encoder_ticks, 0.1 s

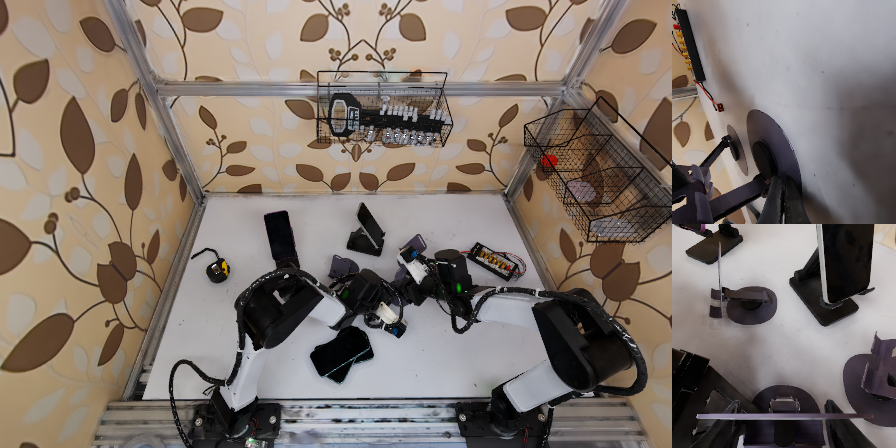R joints 22 88 33 17 -17 -14, 334 -108 72, 58 58 -57, 71 -70 0, 57. L joints -50 118 53 27 5 94, 309 -82 12, 44 -67 -60, -33 50 -80, 0. Camera -162 77 885, 65 -1 -76, -1 -100 0
2295,3053,2428,2236,1851,1884,57,1480,3387,2649,2356,2106,3120,0

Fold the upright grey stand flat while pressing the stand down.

2233,3103,2372,2308,1677,1798,16,1479,3398,2639,2318,2106,3119,0
